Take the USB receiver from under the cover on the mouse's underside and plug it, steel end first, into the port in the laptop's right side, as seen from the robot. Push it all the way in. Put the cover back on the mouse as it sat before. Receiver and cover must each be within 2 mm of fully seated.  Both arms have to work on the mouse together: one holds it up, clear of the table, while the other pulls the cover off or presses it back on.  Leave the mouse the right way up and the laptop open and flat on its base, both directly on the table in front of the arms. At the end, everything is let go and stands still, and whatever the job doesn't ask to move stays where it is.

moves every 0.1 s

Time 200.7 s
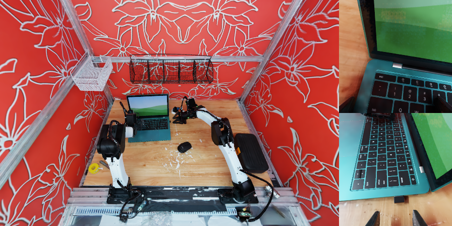C550 R506709410418558503503499600036 L436713405491565576597490521097

R498502502 L510499500
R499502502 L510499500
R499502501 L510499500
R500503501 L510499500
R500503500 L510499500
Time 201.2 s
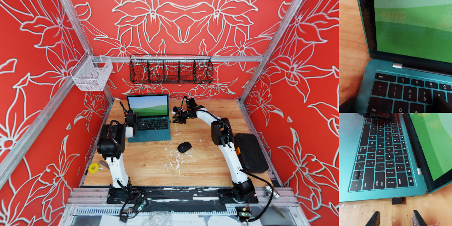C550 R505709410418557504503497600036 L436713405491565576597490521097

R501503500 L510499500
R501503500 L510498501
R501503500 L510499500
R500503499 L510499500
R500503499 L510499500
R500503499 L510499500
R500503500 L510499501
R505499498499500499524 L507498500
R509496497499500499524 L504498500
R519489493499500499513 L499497499
R527481490 L493496499
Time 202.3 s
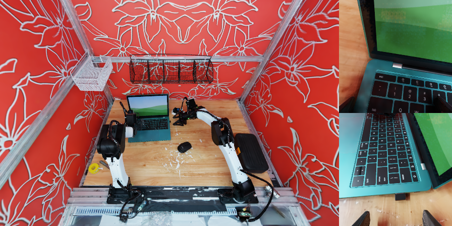C550 R507711408419559503503499600060 L436713405491565576597489521097

R534468491 L490491497
R535458494503500502500 L486487494
R534456492503499503500 L487476489
R531461487502498503500 L486466484
R529467484500497503500 L485457477
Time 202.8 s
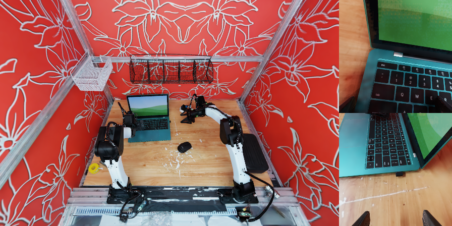C550 R521701407420559507506496600060 L436712400496569572598487518097

R528470482499497503500 L485449476505499502500
R520475485499497503500 L485452484507499503500
R514478487499497503500 L485455486508499504500
R508481488499497503500 L486461487507499504500
R505484488498497503500 L486463485507499504500
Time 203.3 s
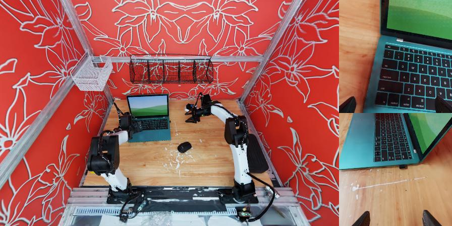C550 R528696405420560506505496600060 L436704389497570571597486518097

R505483490499498503500 L486461489508499505500
R505483491499498503500 L486463494508499505500
R504483493499498503500 L486466496508499505500
R502484493499498503500 L486469498508499505500
R501484494500498504500 L486470498508499505500
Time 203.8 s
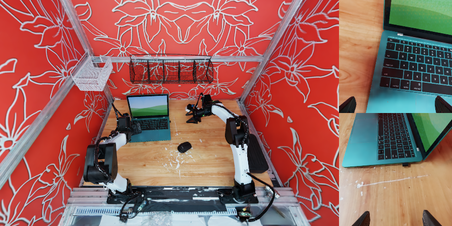C550 R530696404420560504504498600060 L436700384497571571597486518097

R500483496500499504500 L486469500509499504500
R500483496500499504500 L486468501509499504500
R501485497500499503500 L486468501509499504500
R500489498 L487469503509499505500
R500494499 L487472505509499505500
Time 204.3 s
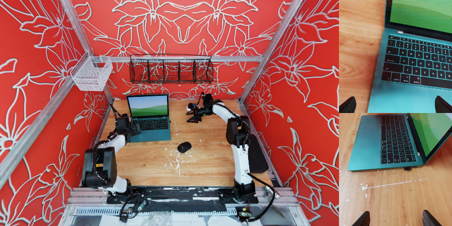C550 R530692402418558503503498600060 L436698381497571570597486518097

R499497501 L487474507509499505500
R499498501 L487474508509499505500
R500499502 L487473508509499505500
L486473508510499505500
L488475508509499504500
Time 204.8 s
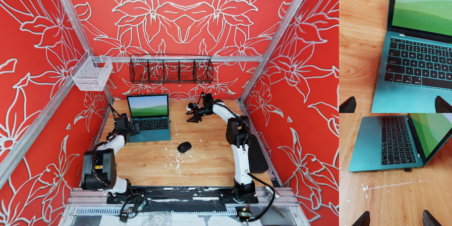C550 R530692402418557503503498600060 L434695381496569572598487518097

L492481508507499503500
L496489507505499502500
L497493506503499501500
L498494505
L499495503
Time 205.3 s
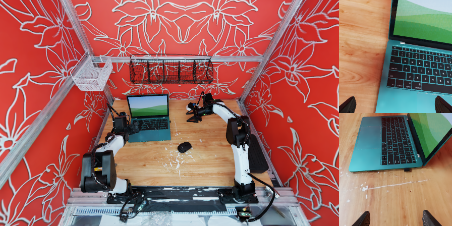C550 R530691403418557503503498600060 L433693383495566575598488517097

L499496503
L499497502
L499498501
hold
hold
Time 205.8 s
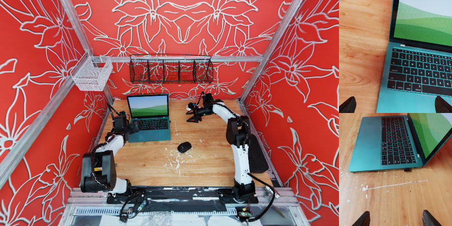C550 R530691403418557503503498600060 L433692383495565576598488517097

hold
hold
hold
hold
hold
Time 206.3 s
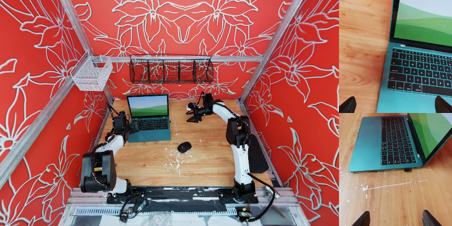C550 R530691403418557503503498600060 L433692383494565576598488517097

hold
hold
hold
hold
hold
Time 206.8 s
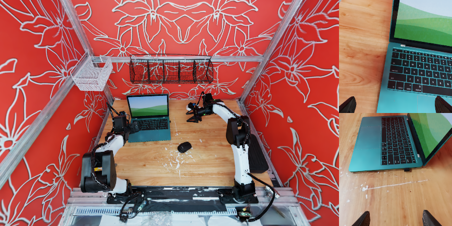C550 R530691403418557503503498600060 L432692383494565576598488517097

done
